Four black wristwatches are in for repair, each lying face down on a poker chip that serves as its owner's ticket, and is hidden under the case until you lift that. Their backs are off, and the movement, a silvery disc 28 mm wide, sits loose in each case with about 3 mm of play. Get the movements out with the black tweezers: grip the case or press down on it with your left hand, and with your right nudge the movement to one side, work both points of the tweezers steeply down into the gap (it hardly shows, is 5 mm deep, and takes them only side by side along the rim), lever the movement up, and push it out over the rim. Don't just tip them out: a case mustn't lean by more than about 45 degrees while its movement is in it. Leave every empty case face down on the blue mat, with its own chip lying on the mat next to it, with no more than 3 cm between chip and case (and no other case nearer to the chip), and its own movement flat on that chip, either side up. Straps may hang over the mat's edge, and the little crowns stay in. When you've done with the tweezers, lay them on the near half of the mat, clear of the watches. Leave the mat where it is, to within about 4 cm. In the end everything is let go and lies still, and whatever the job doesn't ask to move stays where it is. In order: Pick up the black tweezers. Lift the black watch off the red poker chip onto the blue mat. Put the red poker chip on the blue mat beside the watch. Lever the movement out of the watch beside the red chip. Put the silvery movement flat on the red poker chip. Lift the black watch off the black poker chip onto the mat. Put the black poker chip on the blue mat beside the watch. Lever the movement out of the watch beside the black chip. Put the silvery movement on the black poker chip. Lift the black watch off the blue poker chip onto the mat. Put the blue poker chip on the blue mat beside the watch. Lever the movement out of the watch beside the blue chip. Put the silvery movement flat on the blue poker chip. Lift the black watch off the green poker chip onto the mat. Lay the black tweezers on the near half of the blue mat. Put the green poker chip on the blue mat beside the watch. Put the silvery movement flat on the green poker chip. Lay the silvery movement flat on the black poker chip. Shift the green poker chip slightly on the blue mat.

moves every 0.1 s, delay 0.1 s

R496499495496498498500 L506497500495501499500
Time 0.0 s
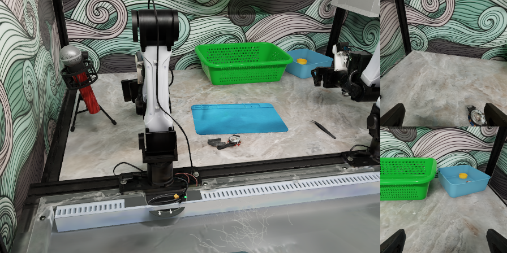C530 R622607536483514598598498517094 L463607505467512594594493534095

R492498489491497496500 L511494499490503499500
R485494479484493493500 L522486499482506498500
R479496472476491490500 L529486499473507497500
R476505466467489487500 L536497496462509496500
R475517459458488483500 L538512489452509495500
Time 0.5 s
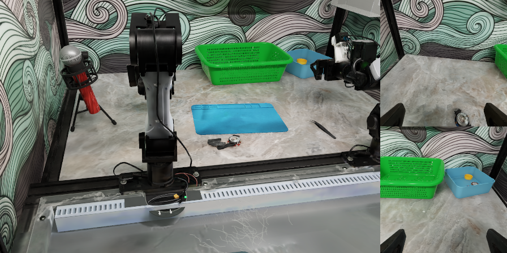C530 R615596530476523594596495526094 L472592508476520595596495526095

R476529452452488481500 L539522483445509496500
R479531446450488479500 L541519478443509496500
R482525442452488478500 L541511474445510497500
R485520441454489478500 L538511471446509497500
R487517441456489478500 L536511466447509497500
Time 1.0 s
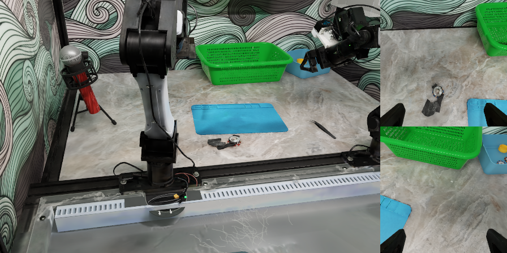C530 R601595516468568566588495547094 L489586510491567573599501512095

R489513441458490479500 L537507465449510497500
R494508447464492482500 L532504466455509497500
R497505453468494484500 L527501466461508498500
R504505465478497489500 L515505467471504499500
R507504476486500493500 L507506470480502500500
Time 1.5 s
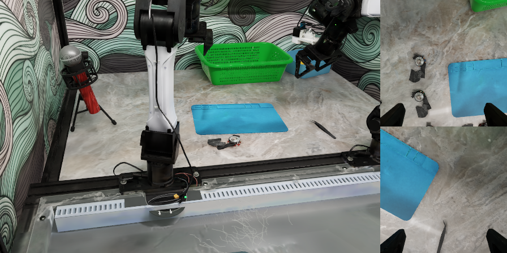C530 R594597502478593530579499561094 L502584507500593536600500499095

R508503483492501496500 L501507475487500500500
R505500489495501498500 L500504484492500500500
R502498493496501499500 L501501491495500500500
R501497495 L501500493497500500500
R500497497 L501500496
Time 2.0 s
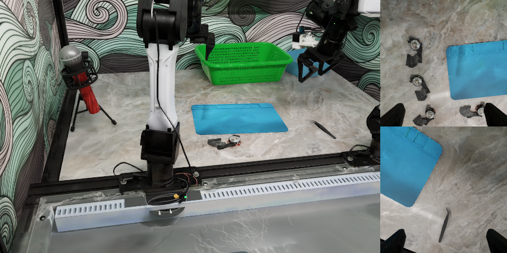C530 R596598498482596524580500560094 L502586501500596527600501499095

R499498498 L501500498
hold
hold
hold
hold
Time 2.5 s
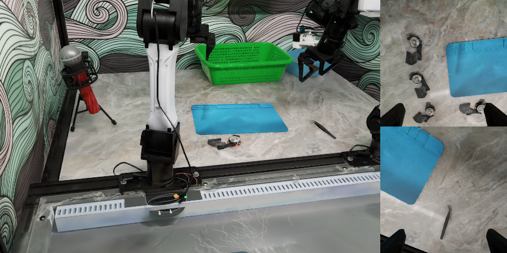C530 R596597498482596522580501560094 L502586500500597526600501499095

hold
R504508495502502501460 L507506493498499500460
R509516489504505502460 L514511485496498500460
R518532477507509503460 L526523470491497499476
R525542470510513505475 L532532456486494499500
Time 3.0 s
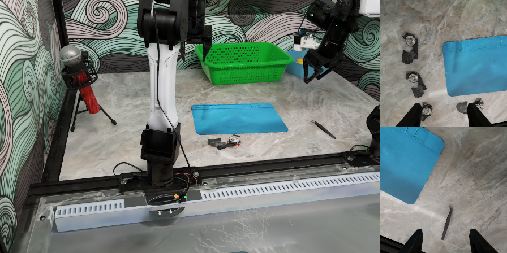C530 R598602493482596523582502558046 L507588497500598522600500499054

R527550470513517506485 L538536446484492499500
R527553474515520507500 L541534441484490499500
R517550488515520506500 L542534439484488498500
R510546501514519506500 L542534439484487498500
R503526512512515505500 L539539444483486498500
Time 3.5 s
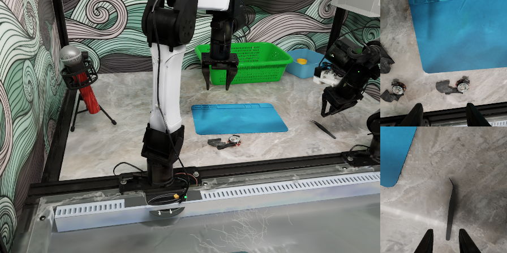C530 R608623479481591537590501544031 L526604475499600499600501503052

R501511514509511504500 L538545449483485498500
R498498514508507504500 L524551467484486498500
R499497511507505503500 L512555481485487499500
R501499508505503501500 L504537493491491499500
R502500506505502500500 L501520499496494498500
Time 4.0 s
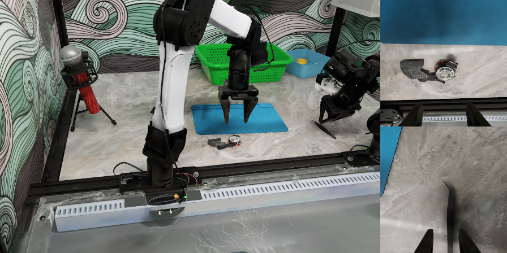C530 R608626481482588543593502536031 L536622461500598480599503514052

R502502504503502500500 L500506500499496498500
R502502502 L496503498499497499500
R501501501 L494503497498498501500
L492503496498498501500
L493502496
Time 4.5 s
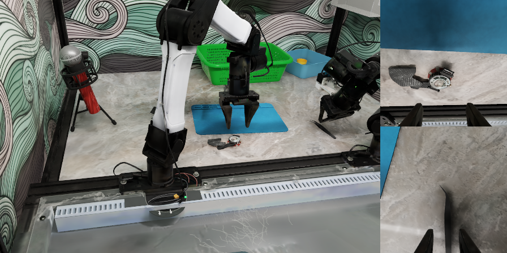C530 R608626482482587546594501535031 L537623462503598480599500517052

L495501497
L499498499
L500497500
L500497500
L500497500
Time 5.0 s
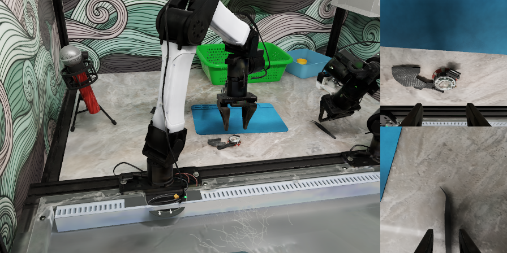C530 R608626482482587546594501535031 L536624461502598479598502518052

L500498500
hold
hold
hold
R502508500499499499500
R503515500499498499500
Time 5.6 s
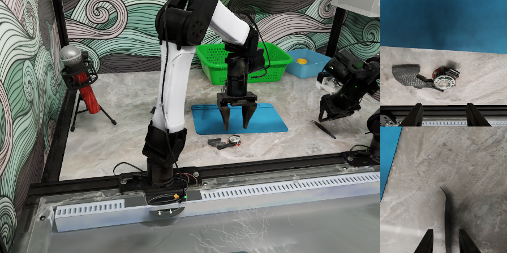C530 R608626482482587546594501535031 L536623461503598479598501518052

R502519500
R499518501500497500500
R496511503501496501500
R495507504502497502500
R495504504502497502500
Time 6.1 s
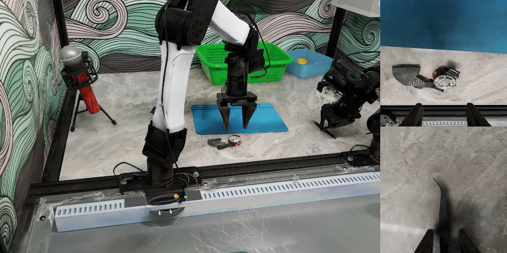C530 R610634482483588545594500535031 L536623461503598479598501518052

R495505503501497502500
R496503502
R496502501
R496501500
R497501500
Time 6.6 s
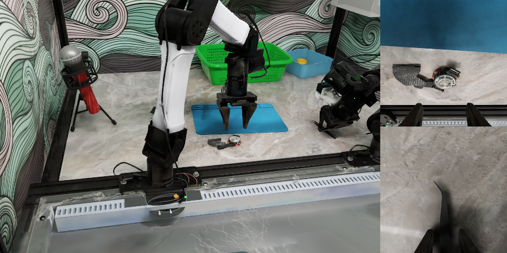C530 R609635482482587546594501535031 L536623461503598479598501518052

R498501500500498500469
R498501500499498500469
R498501499499498499489
R499501499499498499492
R500501499499499499492
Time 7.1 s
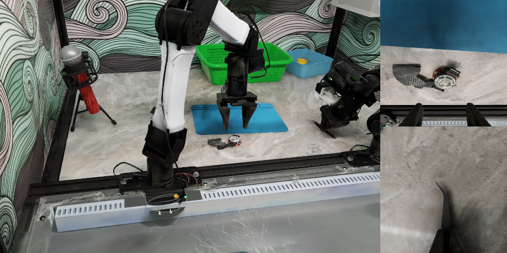C530 R608635483481586546593501536009 L536623461503598479598501518052

R501501498499500499492
R501501498
R501501498
R502501498
R502501499
R502501498
R502501499
R501501498
R502501499
R502501499
R502501499
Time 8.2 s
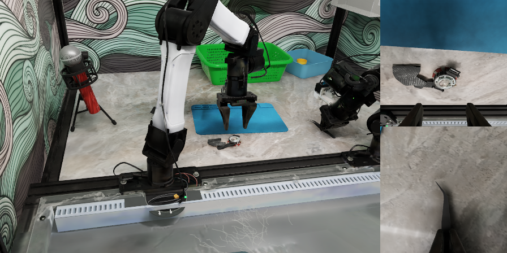C530 R608635483481587546593501537009 L536623461503598479598501518052

R501490499
R500480500499499500492
R493479516500489500492
R483479534502479503492
R475484550504468504492
R465485558506458506492
